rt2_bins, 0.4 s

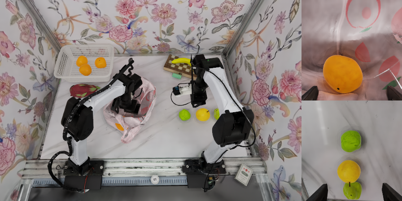R 298 -250 181, -7 3 -100, 100 -1 -7, 73. L 265 96 94, -18 8 -98, -20 -98 -4, 93. Camera -89 -37 931, 46 0 -89, -1 -100 -1

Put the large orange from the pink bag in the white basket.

0 128 128 128 128 128 128 57 116 140 109 142 164 126 0
